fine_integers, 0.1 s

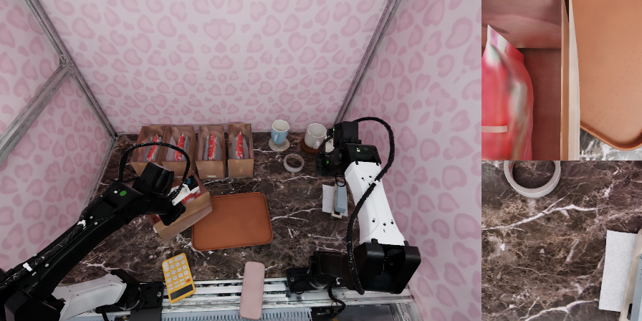R 294 -359 243, 47 -8 -88, -18 -98 0, 40. L 216 126 188, 29 -37 -89, -85 -53 -6, 4. Camera -137 -26 881, 61 -7 -79, -10 -100 1
29381,-35927,24254,29908,-2684,7664,4000,21595,12628,18832,25121,-14184,6551,431

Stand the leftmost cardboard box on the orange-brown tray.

29386,-35930,24261,29904,-2685,7675,3960,20715,6408,19502,23199,-16645,6630,336
